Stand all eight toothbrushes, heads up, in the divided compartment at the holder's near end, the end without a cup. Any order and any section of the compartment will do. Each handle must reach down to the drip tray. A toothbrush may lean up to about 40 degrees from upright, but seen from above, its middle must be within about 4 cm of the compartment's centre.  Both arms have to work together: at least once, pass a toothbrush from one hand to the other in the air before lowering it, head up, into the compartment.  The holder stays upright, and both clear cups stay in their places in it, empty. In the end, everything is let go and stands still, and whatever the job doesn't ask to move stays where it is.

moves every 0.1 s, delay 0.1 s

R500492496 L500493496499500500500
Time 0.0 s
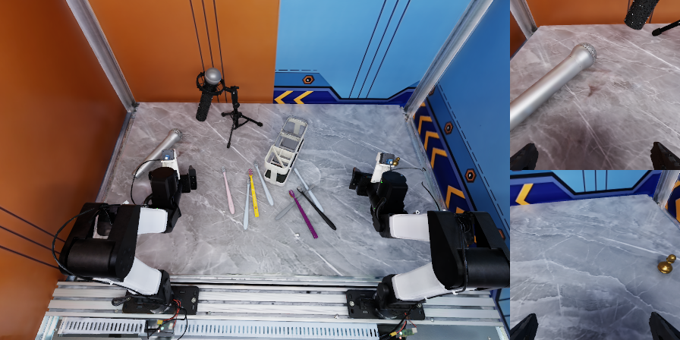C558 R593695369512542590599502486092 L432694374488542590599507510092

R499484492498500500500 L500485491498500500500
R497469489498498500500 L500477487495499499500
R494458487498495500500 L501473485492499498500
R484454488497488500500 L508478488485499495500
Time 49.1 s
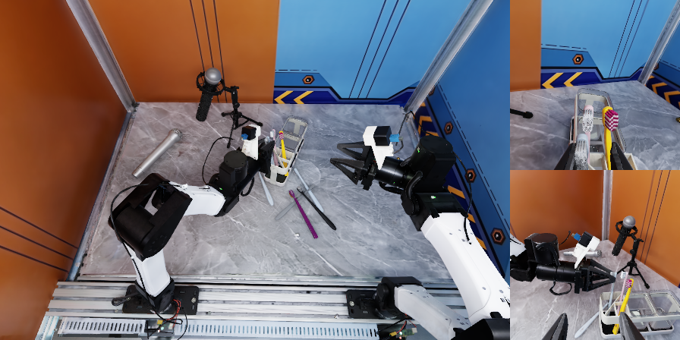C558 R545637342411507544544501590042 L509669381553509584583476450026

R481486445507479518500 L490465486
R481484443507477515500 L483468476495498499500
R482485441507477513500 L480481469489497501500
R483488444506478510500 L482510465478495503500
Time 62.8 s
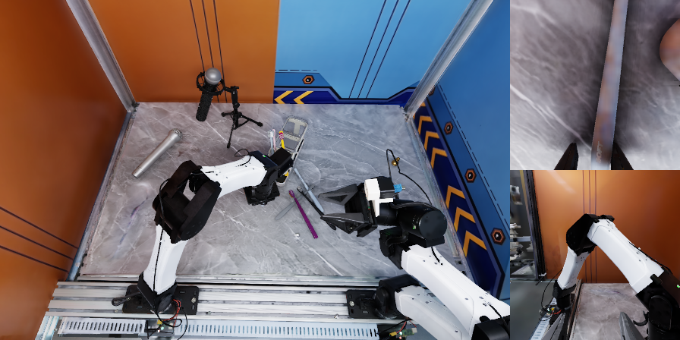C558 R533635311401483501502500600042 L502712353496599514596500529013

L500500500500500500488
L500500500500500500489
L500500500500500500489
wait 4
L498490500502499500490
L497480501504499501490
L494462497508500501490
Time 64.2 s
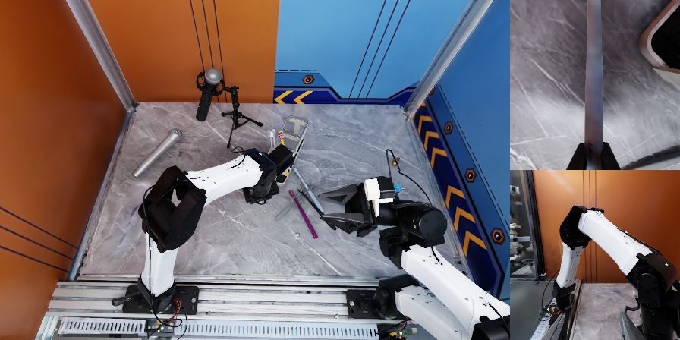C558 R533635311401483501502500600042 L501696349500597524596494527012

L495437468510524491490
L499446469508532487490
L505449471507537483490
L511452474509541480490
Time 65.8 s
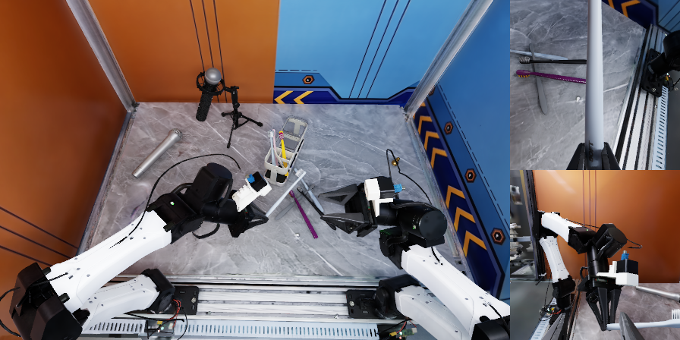C558 R533635311401483501502500600042 L505667317582557509531470410012

L512476485534527477490
L510474490528520480490
L508474493523516483490
L506474496518511486490
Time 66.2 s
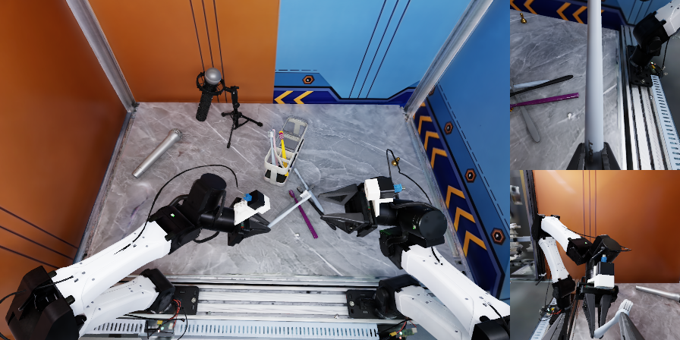C558 R533635311401483501502500600042 L507668312590543499505488401012

L505475498514507489490
L504478498511505491490
L503480499509504492490
L502481499508504493490
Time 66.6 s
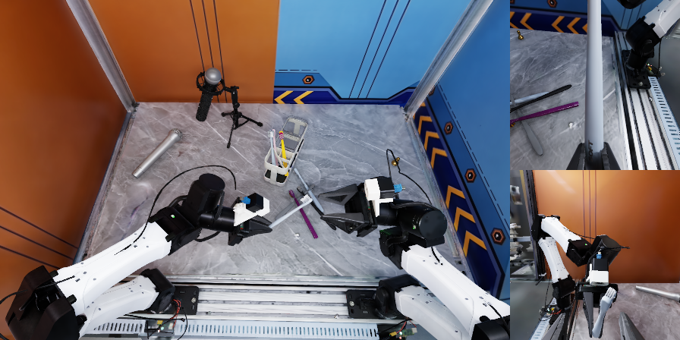C558 R533635311401483501502500600042 L508667312592540498501492400012

L502482498508503493490
L501484499507502494490
L501488500505502495490
L501495500502501498490
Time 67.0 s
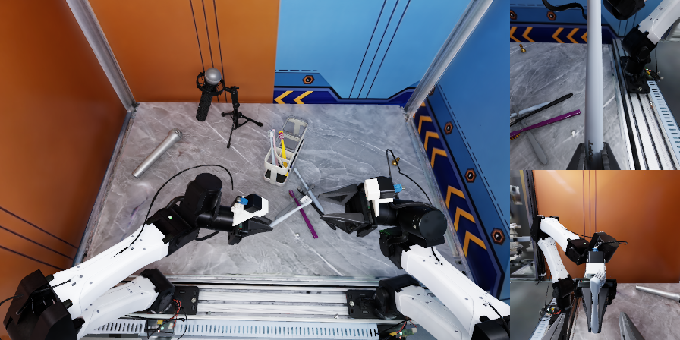C558 R533635311401483501502500600042 L508662311594534498498499400012

hold
L500502501
L500503501
L500503501
L500503501
L500502500
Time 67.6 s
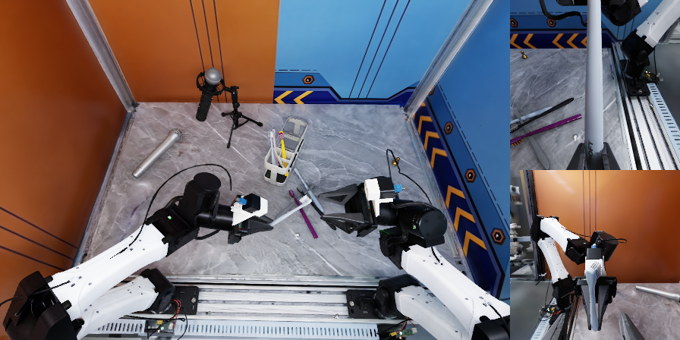C558 R533635311401483501502500600042 L508662312594533497497500400012

hold
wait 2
R498500502499502499500
R495500504499503499500
R489496503499503499500
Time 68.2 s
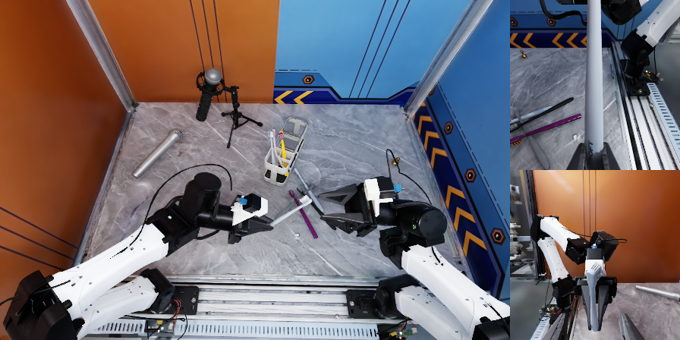C558 R533635310401483501501499600042 L508662312594533497497500400012

R484494504499504499500
R481494505499504499500
R481496506499505499500
R482500507498504499500
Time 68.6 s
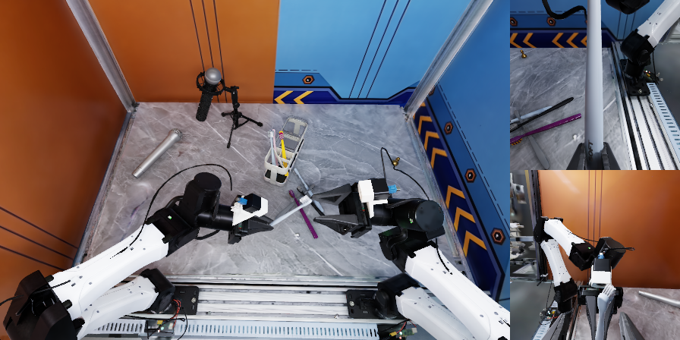C558 R528631308401483499499496600042 L508662312594533497497499400012

R482501507497504499500
R486501507498504499500
R489501507498503500500
R495501506499503500482
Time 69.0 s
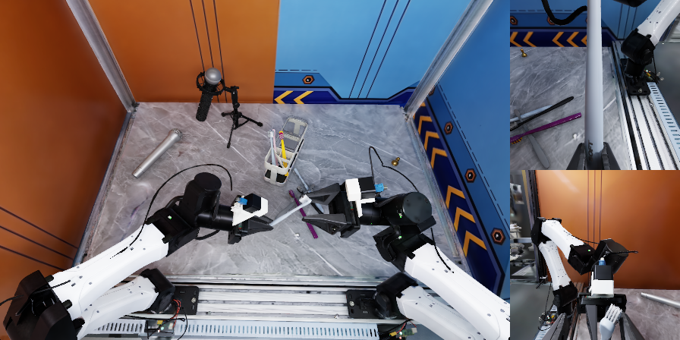C558 R522631308401484499499498600042 L508662312594534498498499400012

R498501505499503500482
R500499503500502500490
hold
hold
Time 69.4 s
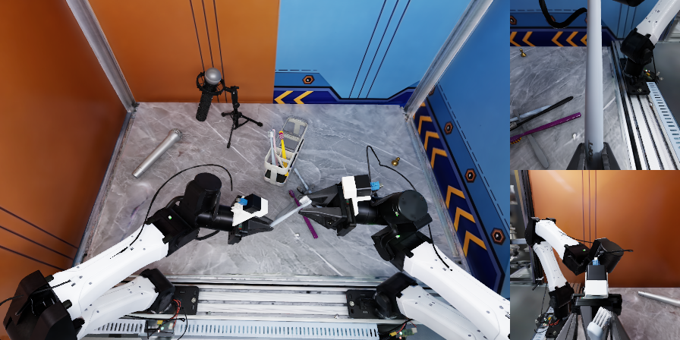C558 R521631310401484502502500600025 L508662311594534497497499400012

hold
R500499499501500500476
R500499499501500500476
R500499497502499500486
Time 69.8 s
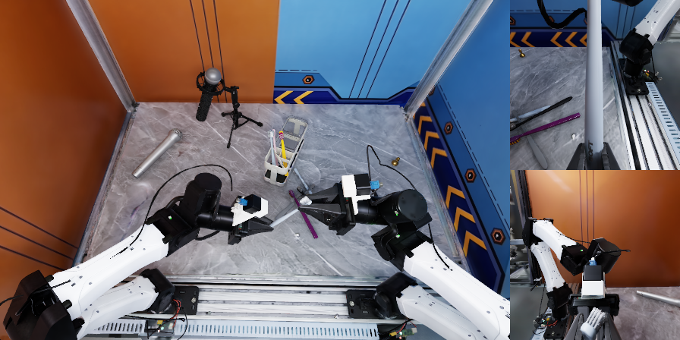C558 R521631311401484503503500600015 L508662311594534497497499400012

R500499496502498500486 L500500502
R500499496502498500486 L500500502
R500499497
R500499497
R500499497
R500499497
R500499497
R500499497
R500499497
R500499497
R500499497
R500499498
R500499498
R500500498
R500500498
R500500498 L500500501500500500523
R500500498 L500500500500500500523
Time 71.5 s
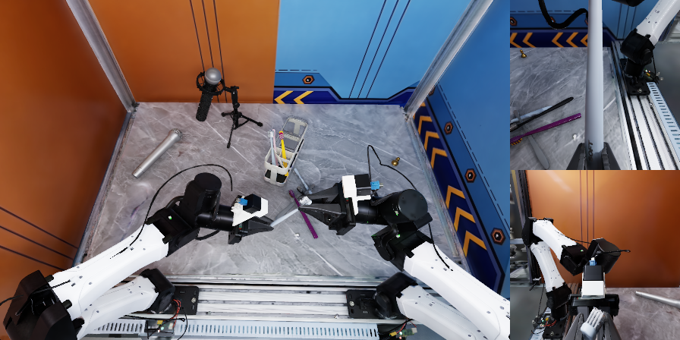C558 R521631310401484503503498600015 L508662311594534497497500400014

L499500500500500500519
R500502507496504500490 L500501498
R500502508495504500490 L500501498
R500502508495504500490 L500501498
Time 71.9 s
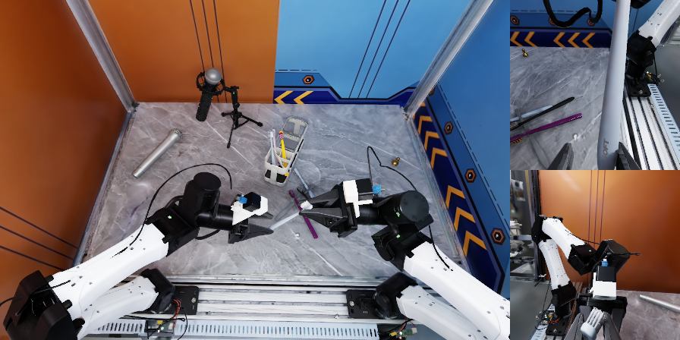C558 R521630308401484498499494600014 L508662312594533498499498400034

R500502507495504500490 L499501496
R500502507495504500490 L499501495501502501500
R500502505496503500490 L493500492501504501500
R500501503 L488499489500505501500
R503501503 L478495492499504501500
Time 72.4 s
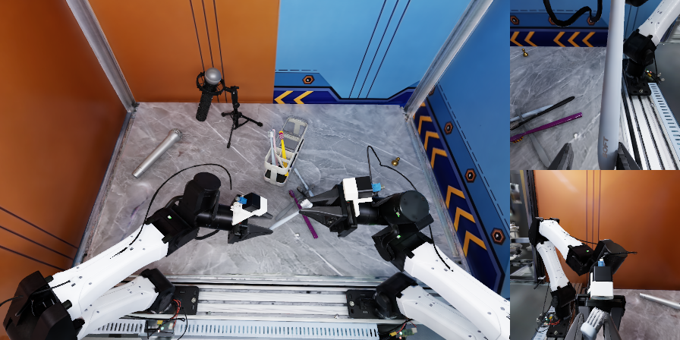C558 R521630309401484500501498600014 L507662312594534499499499400034

R505500503498501499490 L472492494498504500500
R509500513495507498490 L468484508499500499500
R511500523492511497490 L468474519500497497500
R509499538488520496490 L473466536502492496500
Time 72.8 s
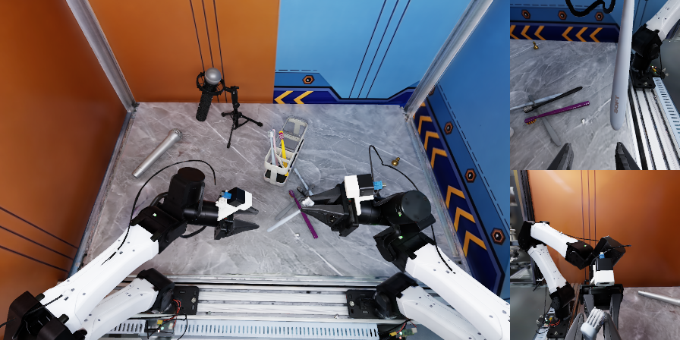C558 R523630310401485504504502600014 L498661317594535504505499400034

R506498551484528496490 L478465547501490496500
R501501561481535492490 L482469554500489496500
R498505568480539488490 L484469559500487496500
R494509570480540482490 L485470558500487496500
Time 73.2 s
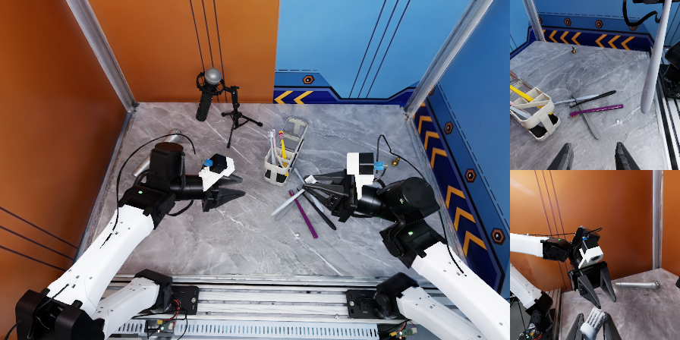C558 R524626323405490530528516595014 L490652336592533521522500402034

R495515571481541476490 L487467557502487495500
R498517569484541471490 L489469552503488495500
R502516566487540467490 L490474546503489496500
R501512563491536465490 L494479533502492497500
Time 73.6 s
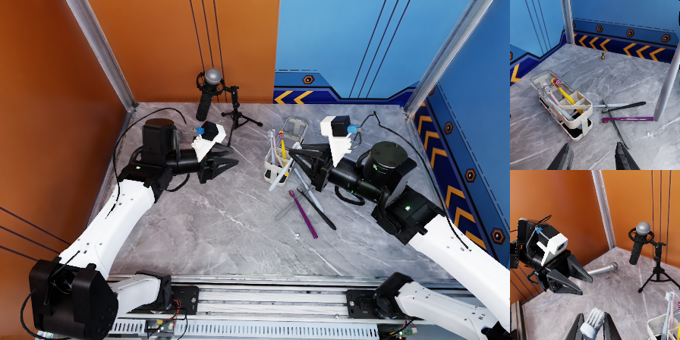C558 R519624342422514560562524575014 L485646354589530534536499407034

R499508560494532465490 L496481524502494498500
R495508557497525469490 L499485513502497498500
R491509554498520474490 L500488507
R490517550499513481490 L501490503
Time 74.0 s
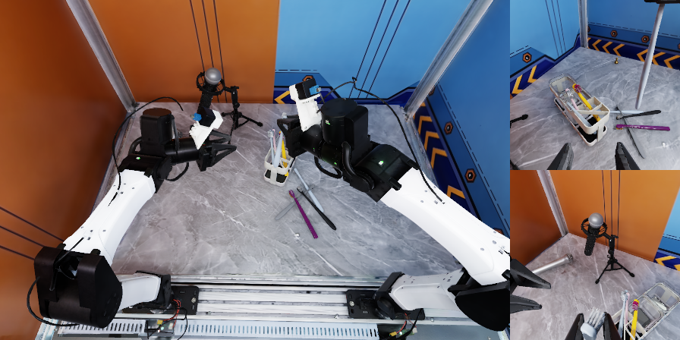C558 R514622361449537578585508552014 L483643361587529540542498409034

R487522547499508486490 L502491502
R488525541499504491490 L502491502
R488521539500502494490 L502492502
R493514531502501497490 L501494501
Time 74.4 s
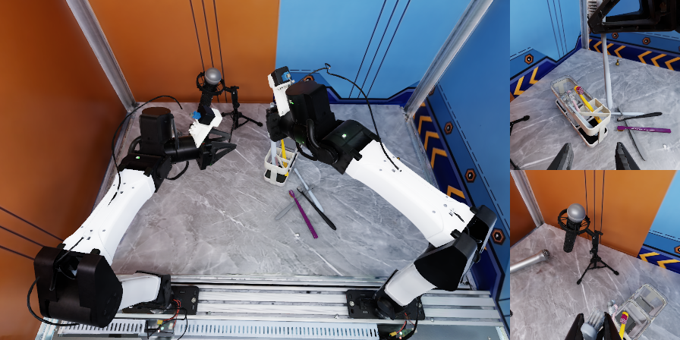C558 R509629374461546580590499544014 L483642361587528541543499410034

R495506525503501498490 L501497499
R496499516504500499490
R496494513504499500490
R498495511504499500490
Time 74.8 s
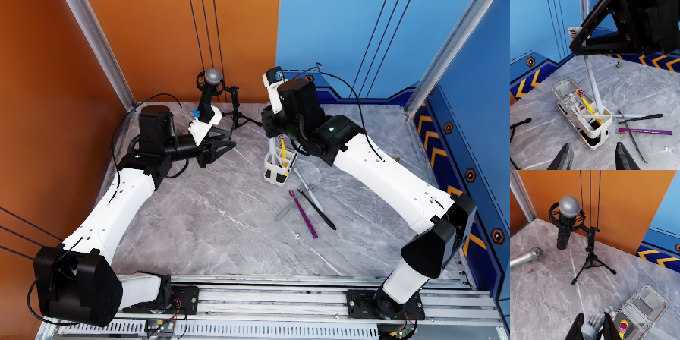C558 R508633379464549579590497543014 L483641362587528541543499410034

R499496510504499500490
R499499510503500500490
R499499510503500500490
R498499509
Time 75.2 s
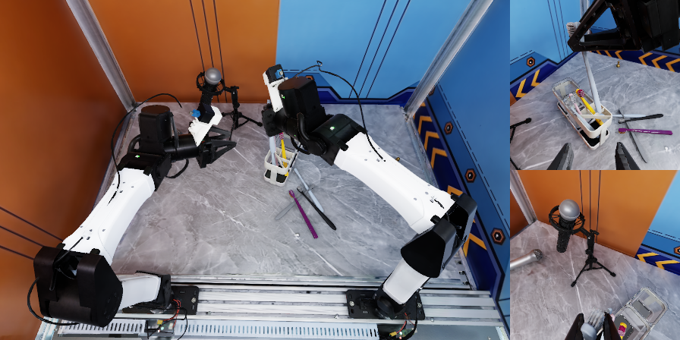C558 R508632380463547580590497543014 L483641362587528541543499410034

R498499506
R498497503
R499496500
R500497500
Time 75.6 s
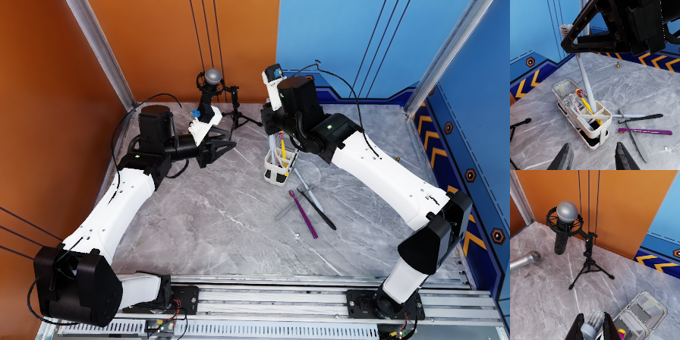C558 R507633382464546581590496543014 L484641362587527541543499410034

hold
hold
hold
R502498499502499501490
R503496499503499501490
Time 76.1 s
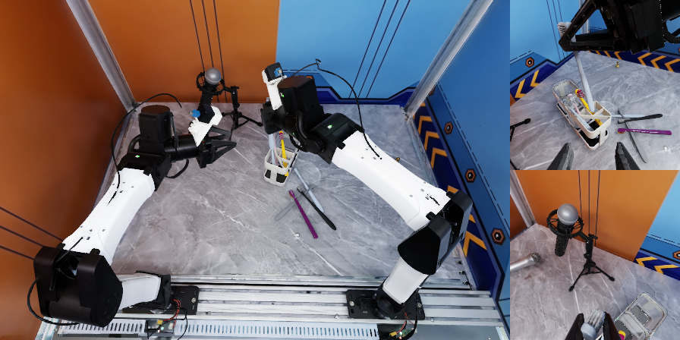C558 R507632382463545581590496543014 L484641362587527541543499410034

R505505498503499501490
R506515495
R507522493
R505521493
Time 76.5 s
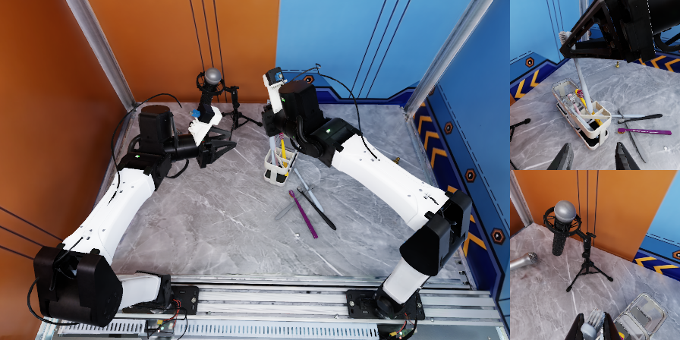C558 R508637383464545582590494543014 L484641362587527541543499410034

R504519493503499502490
R504518493503499502490
R504519493503499503490
R504519493504499503490
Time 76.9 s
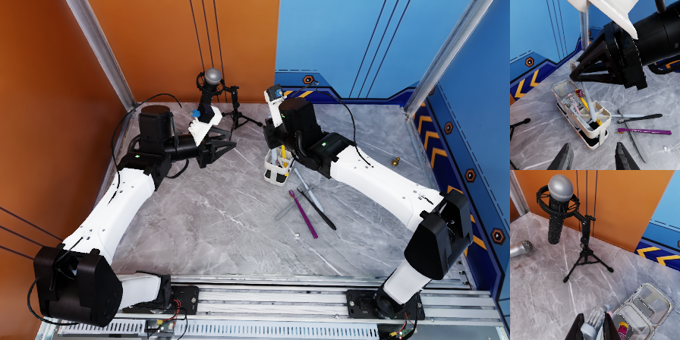C558 R510648382464546581590494543014 L484641362587527541543499410034

R504523492503499503490
R504525492503499502490
R504527493501499502490
R504527493500499501490
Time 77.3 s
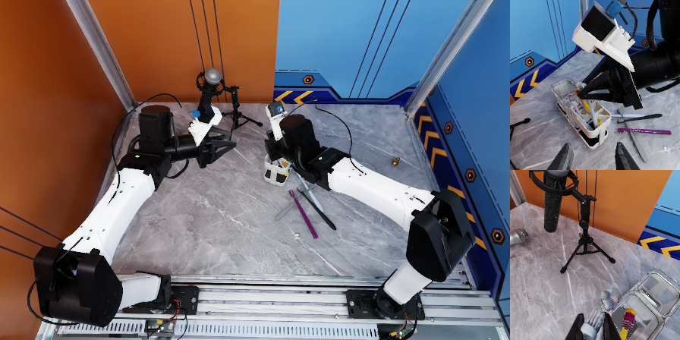C558 R511659380465547581590493543014 L484641362587528541543499410034

R503524496499500501490
R502525499497500500490
R501522501497500500490
R501523500496500499490
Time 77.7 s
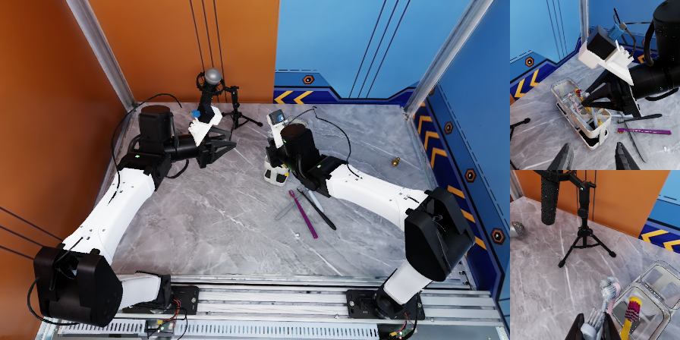C558 R512665380465547581590493543014 L484641362587528541543499410034

R501520498496499499490
R501516496496499499490
R501514496496499500490
R501514495496499499490
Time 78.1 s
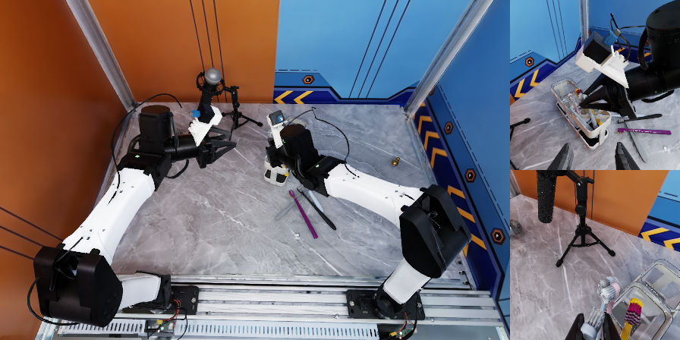C558 R512667381465547581590493543014 L484641362587528541543499410034

R501514495496499499490
R501514495497499499490
R501514496497499499490
R501511497
R500504499
hold
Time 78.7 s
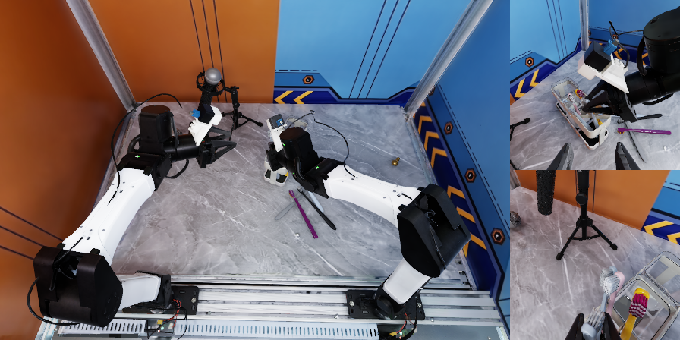C558 R512670379465550579590494544014 L484641362587528541543499410034

hold
hold
R500499500500501500520 L505498491501504500508
R500499500500501500520 L510496482501508499508
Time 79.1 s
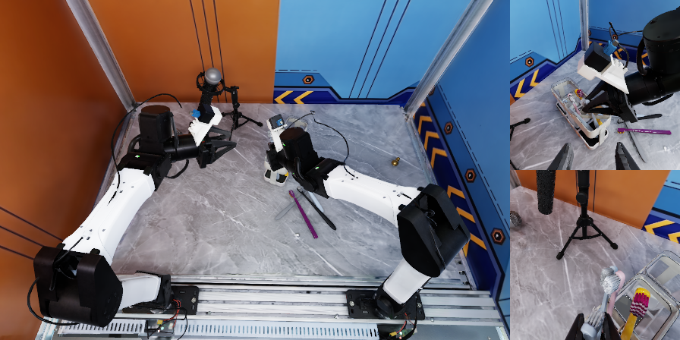C558 R512670379465550579590494544015 L484641361587528541543499409036

R500499500500500500517 L520495466501515499505
R500499499 L529495454500521498500
R501493498 L538497441500527498500
R503488497 L542498434499530498500
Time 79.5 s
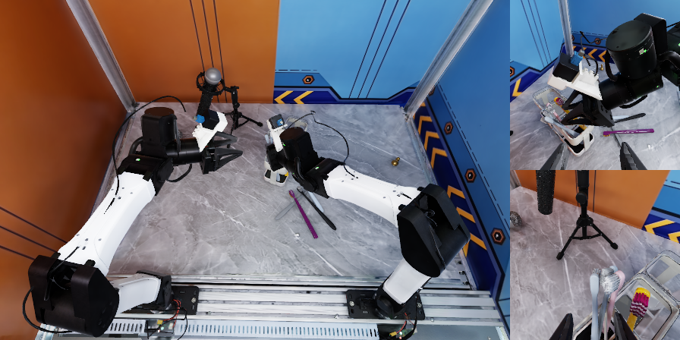C558 R512670379465550579590494544033 L490638352592525529529500404042

R506478490 L545498429499532498500
R510467484 L545498428498533497500
R517465471498500498500 L540499435498530497500
R522470460495499496500 L535498442499527498500
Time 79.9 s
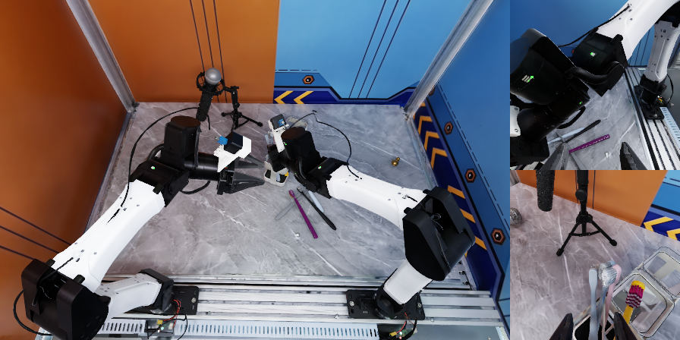C558 R514668377465552578590494544033 L505636330597523496496500400042

R531495451487497488500 L525499458499519498500
R537522444479495481500 L518499471499514499500
R543544443471494475500 L509501487499507499500
R548554442466493472500 L505502496499503500500
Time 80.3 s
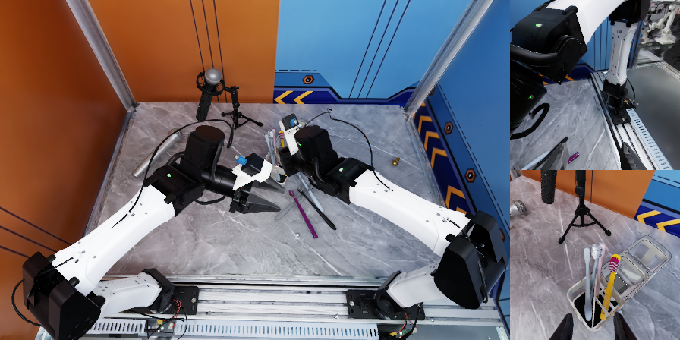C558 R523664364469563571588491546033 L513634314594520474474500403042

R552554442463492473500 L503503500
R555548443462492475500 L503503501
R554543446462492478500 L503503501
R551541447462492480500 L503503501
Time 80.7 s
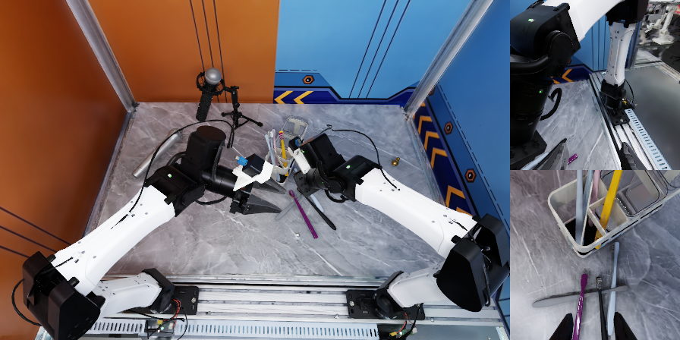C558 R538680350484589542584489554033 L513634314594520474474500404042

R545539452463493483500 L502503501
R541536455465494486500 L502502502
R531525463473495490500
R522516470479495493500
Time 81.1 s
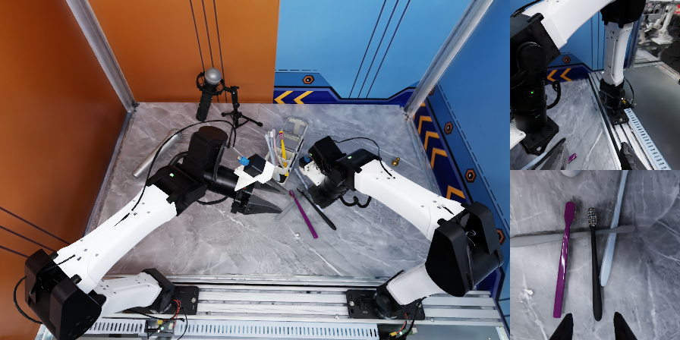C558 R549691341496599515582495558033 L513635315594521474473499404042

R513508476486496496500
R508504481489496497500
R506502484492497497500
R506502485493497497500
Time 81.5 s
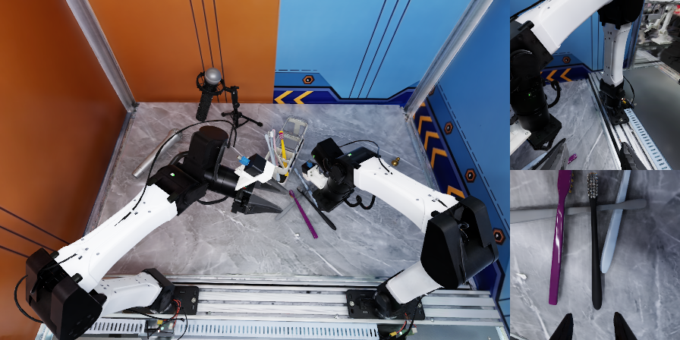C558 R552693338498600506580498559033 L513635315594521473473499404042

R506501486493498497500
R506501486493498497500
R505501488494498498500
R503500492496499499500
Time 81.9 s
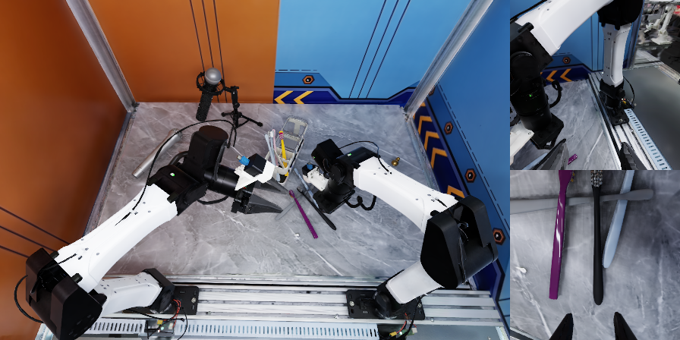C558 R553693336499600503580499560033 L514635315594520473473499404042

R502500496
R501499498
hold
hold
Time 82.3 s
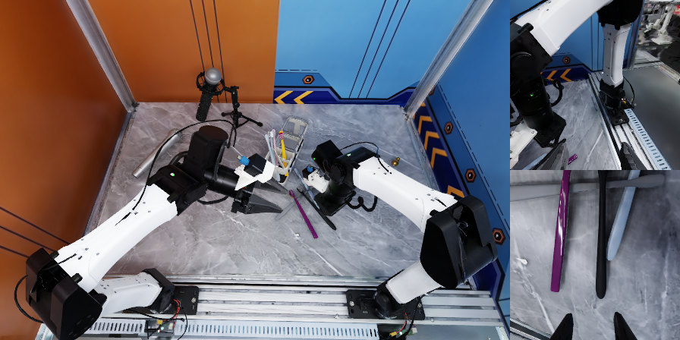C558 R553693334500600500579501561033 L514635315594520473473499404042

hold
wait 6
R498506505502499501500
R498512510504499502500
R502527508503499502500
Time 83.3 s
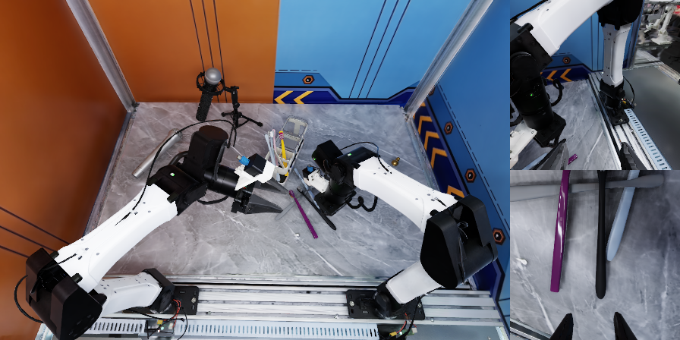C558 R553694335499600500579500561033 L514635315594520473473499404042

R506540505
R506545501499499500500
R504543501
R500533503500499500500
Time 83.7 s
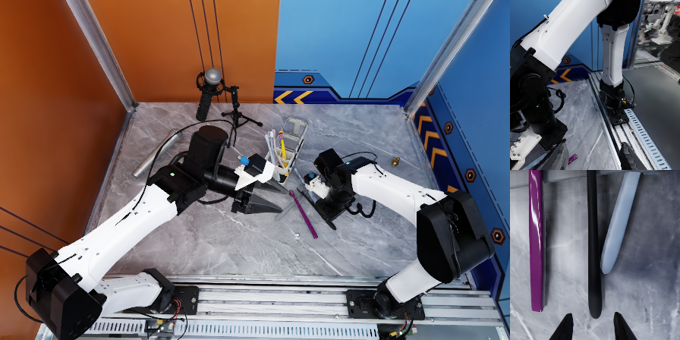C558 R556706334500600499579501561033 L514635315594520473473499404042

R499526503
R498518504
R499514501
R500509500
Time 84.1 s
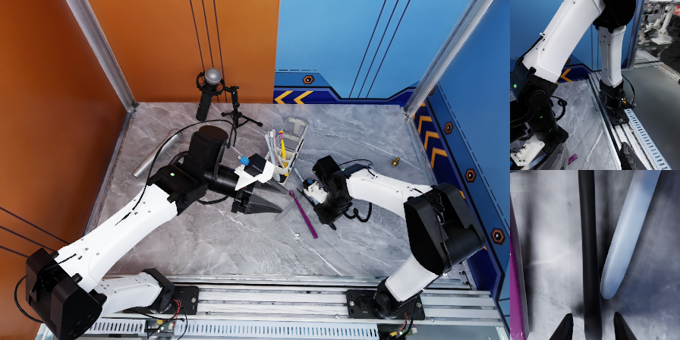C558 R556712335499600499579501561033 L514635315594520473473499404042

R500507499
R501506498499499499492
R501506498499499499492
R501506497498499499495
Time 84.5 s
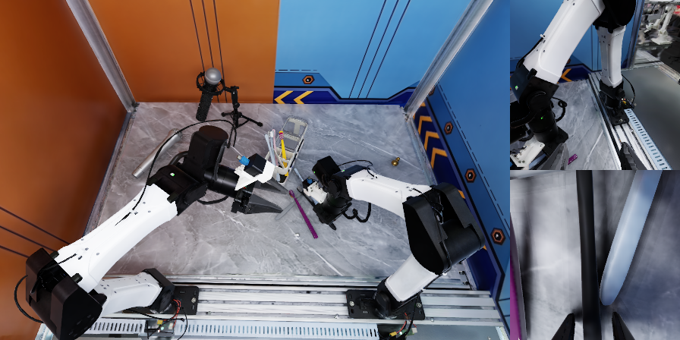C558 R556712335499600501579501561028 L514635315594520473473499404042

R501505497
R501504497
R501502498
R501502498500500500475
